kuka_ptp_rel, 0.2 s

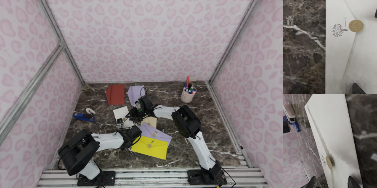R joints 39 136 94 -5 -40 58, 371 144 29, -2 82 -57, -5 -57 -82, 41. L joints -48 89 35 -21 -42 -59, 256 192 24, 60 31 -73, 35 -93 -11, 68. Camera -114 55 890, 63 0 -77, -1 -100 0

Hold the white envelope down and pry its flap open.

R: PTP_REL {A1 0.10, A2 0.67, A3 -0.15, A4 0.99, A5 0.11, A6 0.10}
R: GRIP(41.3)
L: PTP_REL {A1 0.14, A2 1.10, A3 -0.68, A4 1.91, A5 0.19, A6 0.34}
L: GRIP(69.3)
